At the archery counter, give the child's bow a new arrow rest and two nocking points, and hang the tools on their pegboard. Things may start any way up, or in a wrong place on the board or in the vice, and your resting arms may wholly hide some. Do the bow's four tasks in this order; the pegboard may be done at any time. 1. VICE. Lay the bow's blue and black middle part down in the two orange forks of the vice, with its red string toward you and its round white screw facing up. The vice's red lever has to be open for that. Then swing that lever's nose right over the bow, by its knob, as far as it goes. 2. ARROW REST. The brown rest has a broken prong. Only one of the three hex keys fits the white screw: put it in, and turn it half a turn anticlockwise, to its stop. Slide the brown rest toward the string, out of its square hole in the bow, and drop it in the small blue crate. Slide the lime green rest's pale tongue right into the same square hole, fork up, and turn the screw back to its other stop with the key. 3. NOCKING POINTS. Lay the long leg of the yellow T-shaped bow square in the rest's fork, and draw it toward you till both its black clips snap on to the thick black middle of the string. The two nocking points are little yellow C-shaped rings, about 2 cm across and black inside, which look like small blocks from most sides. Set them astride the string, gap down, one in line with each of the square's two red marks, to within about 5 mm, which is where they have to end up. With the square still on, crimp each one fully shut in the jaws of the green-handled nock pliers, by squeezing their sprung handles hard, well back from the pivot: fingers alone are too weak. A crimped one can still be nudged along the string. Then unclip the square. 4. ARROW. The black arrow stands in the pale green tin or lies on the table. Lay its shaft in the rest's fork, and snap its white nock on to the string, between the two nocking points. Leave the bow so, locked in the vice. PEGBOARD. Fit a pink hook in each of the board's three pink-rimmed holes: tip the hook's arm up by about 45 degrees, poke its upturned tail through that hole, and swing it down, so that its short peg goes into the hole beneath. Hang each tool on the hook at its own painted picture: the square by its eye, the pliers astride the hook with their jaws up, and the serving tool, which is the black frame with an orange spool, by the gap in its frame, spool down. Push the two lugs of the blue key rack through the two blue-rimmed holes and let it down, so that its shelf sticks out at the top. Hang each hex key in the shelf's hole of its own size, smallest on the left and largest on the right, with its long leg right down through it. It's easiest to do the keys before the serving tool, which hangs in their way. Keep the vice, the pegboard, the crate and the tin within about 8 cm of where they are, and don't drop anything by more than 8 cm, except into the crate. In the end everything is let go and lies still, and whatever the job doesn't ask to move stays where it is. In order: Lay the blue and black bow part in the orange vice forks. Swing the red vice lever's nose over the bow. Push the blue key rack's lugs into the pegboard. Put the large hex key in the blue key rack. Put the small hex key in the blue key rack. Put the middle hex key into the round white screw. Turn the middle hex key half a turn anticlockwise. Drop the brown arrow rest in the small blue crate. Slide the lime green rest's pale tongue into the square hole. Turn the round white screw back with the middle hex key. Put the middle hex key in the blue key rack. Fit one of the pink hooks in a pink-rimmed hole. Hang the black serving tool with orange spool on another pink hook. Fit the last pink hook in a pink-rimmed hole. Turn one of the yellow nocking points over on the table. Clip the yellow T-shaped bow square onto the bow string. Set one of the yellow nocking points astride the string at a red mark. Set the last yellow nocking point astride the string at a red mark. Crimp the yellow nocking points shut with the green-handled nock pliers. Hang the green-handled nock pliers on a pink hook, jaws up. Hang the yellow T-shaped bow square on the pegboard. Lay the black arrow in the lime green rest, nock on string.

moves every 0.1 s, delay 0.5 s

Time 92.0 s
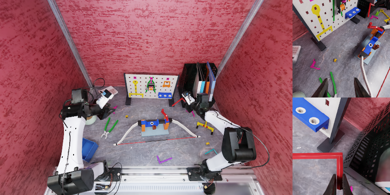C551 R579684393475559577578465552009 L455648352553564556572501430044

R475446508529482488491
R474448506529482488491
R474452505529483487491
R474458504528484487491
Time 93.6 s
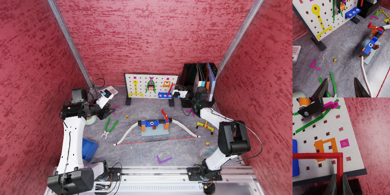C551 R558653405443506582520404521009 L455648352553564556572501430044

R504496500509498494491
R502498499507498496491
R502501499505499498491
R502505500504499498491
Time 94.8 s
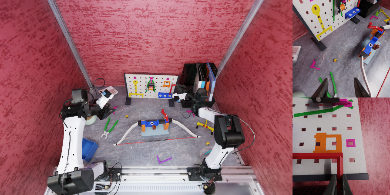C551 R559656409438498579501400498009 L455648352553564556572501430044

R503508497
R503508497
R503507497
R502505499
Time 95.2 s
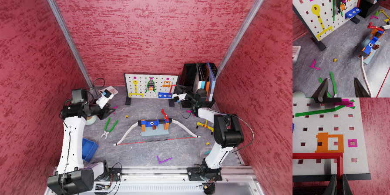C551 R559658409438497579501400498009 L455648352553564556572501430044

R501502499
hold
hold
hold
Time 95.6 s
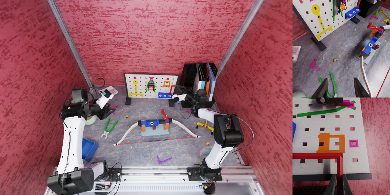C551 R560659409438498578501400498009 L455648352553564556572501430044

hold
R500500500
R501501500500502500491
R501502500
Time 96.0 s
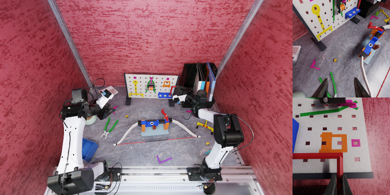C551 R560660408438498578500400497009 L455648352553564556572501430044

R501503500
R501502500
R502501501500503500491
R502502501
R502500502
R501499501
hold
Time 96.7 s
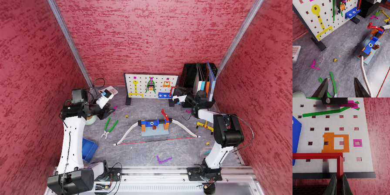C551 R560661408438498578500400498009 L455648352553564556572501430044

R500498501
hold
hold
hold
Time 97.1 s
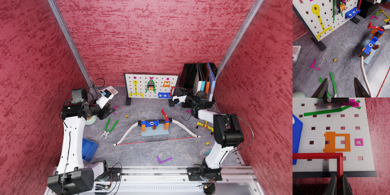C551 R560662408439499579500400498009 L455648352553564556572501430044

hold
hold
hold
R499498499501499500491
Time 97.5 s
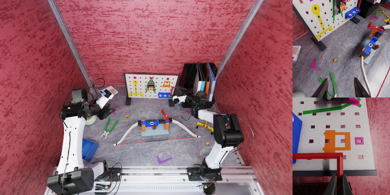C551 R561662408440499580500400498009 L455648352553564556572501430044

R498498499
R498498499
R498498499
R498498499
R499498499
R499498499
R498498499
R498499499
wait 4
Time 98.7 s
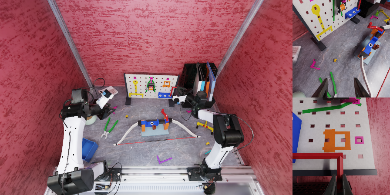C551 R561662408440498580500400498009 L455648352553564556572501430044

hold
hold
R498501499
hold
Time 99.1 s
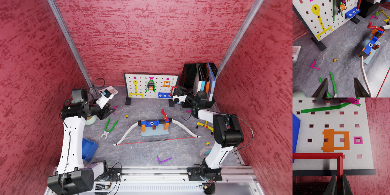C551 R561661408440498580500400497009 L455648352553564556572501430044

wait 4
R500501500
R500502501
R500503501499500500491
R500505501
R500506502
R500507502
R500509502498500500491
R500510503
R500512503497500500491
R500513503497500500491
R500514504496500500491
R501515504496500500491
R501514504496500500491
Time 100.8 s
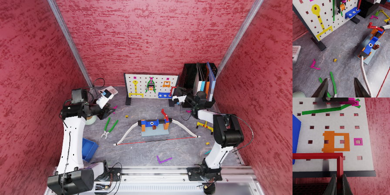C551 R560661408440498580500400497009 L455648352553564556572501430044

R501513503497500500491
R501512503497500500491
R501512503497500500491
R501511503497500500491
R501511503
R501510503
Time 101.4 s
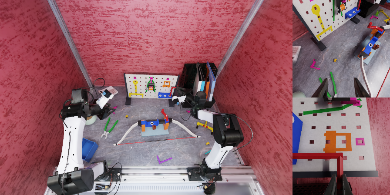C551 R560662408440498580500400498009 L455648352553564556572501430044

R501509502497500500491
R500506502
R500502500
hold
hold
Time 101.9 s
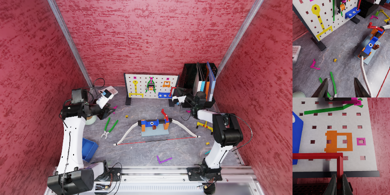C551 R560663408440498580500400498009 L455648352553564556572501430044

R499508500
R499514500
R499521501499501500491
R500524500
R500521499503501501492
R500517498504501501492
R500515498505501501492
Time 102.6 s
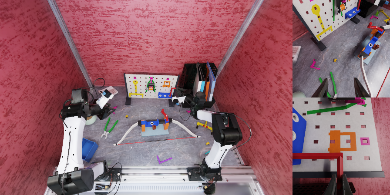C551 R560665409440500580500400499009 L455648352553564556572501430044

R500511498505501501492
R500509498506501501492
R500507498506501501492
R500504498506501501492
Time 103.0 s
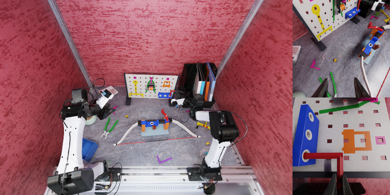C551 R561674409440503580499400503009 L455648352553564556572501430044

R500500499506501501492
R500498499506501501492
R500499499506501501492
R500499498506501501492
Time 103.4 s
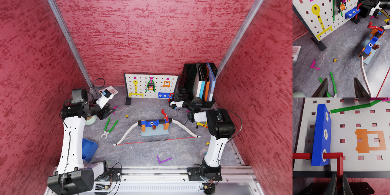C551 R561682409440503580499400503009 L455648352553564556572501430044

R500500498505501501492
R500499498505501501492
R500498499504501501492
R500498499503501501492
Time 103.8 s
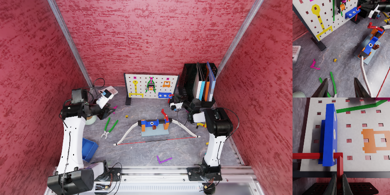C551 R561685409440502580499400502009 L455648352553564556572501430044

R500499499
R500498499
R500498499
R500498498
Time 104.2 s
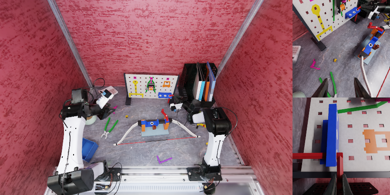C551 R560686409440500580500400500009 L455648352553564556572501430044

R500498499
hold
hold
hold
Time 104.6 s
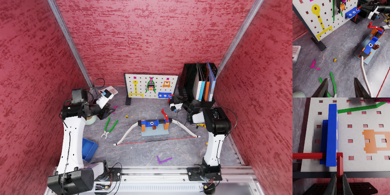C551 R560686409440500580500400499009 L455648352553564556572501430044

hold
hold
R500499500501500500514
R500499500501500500512
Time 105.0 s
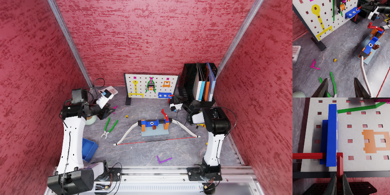C551 R560686409441499580500400498009 L455648352553564556572501430044

R500499500500500500510
hold
hold
hold
hold
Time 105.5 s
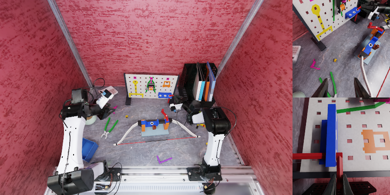C551 R560685409441498581500400498015 L455648352553564556572501430044

hold
hold
hold
hold
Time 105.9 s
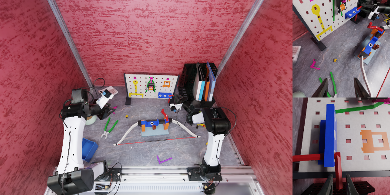C551 R560685409441497581501400497021 L455648352553564556572501430044

hold
hold
hold
hold
hold
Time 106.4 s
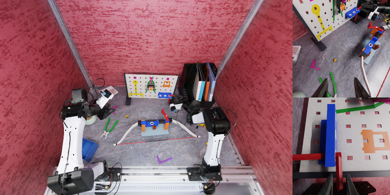C551 R560686409441498581500400498021 L455648352553564556572501430044

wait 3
R506499494
R511499487
R522499481499501501500
R529494479498501502500
R530494484492501505500
R525494489487499508500
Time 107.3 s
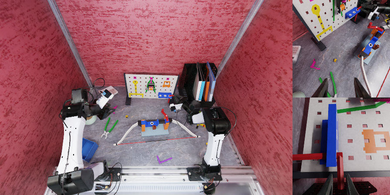C551 R560686409441499581500400499021 L455648352553564556572501430044

R511497490482496510500
R502505487478494512500
R497511485475494513500
R497514483473495514500
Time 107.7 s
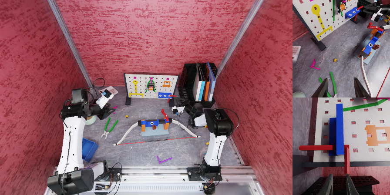C551 R567689404443503582501400504021 L455648352553564556572501430044

R499515482472497514500
R501514482473498515500
R504514482473499515500
R506515482472500515500
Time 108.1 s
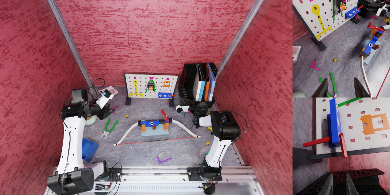C551 R571688401442510581510402519021 L455648352553564556572501430044

R508513482472502515500
R509511482473503515500
R511509483474505515500
R513508483475506515500
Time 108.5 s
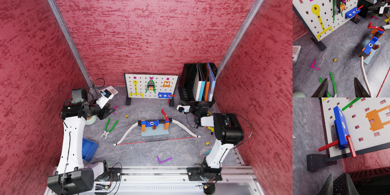C551 R571691397439522576521412543021 L455648352553564556572501430044

R514506484476507515500
R515505484476508515500
R516503485477509515500
R516502485477509515500
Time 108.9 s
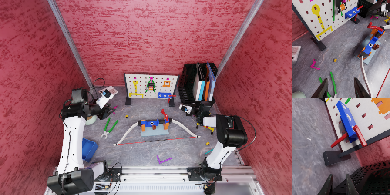C551 R574696393438534571534430563021 L455648352553564556572501430044

R517500486478510515500
R517498487479511515500
R517496488481511514500
R514495489483510513500
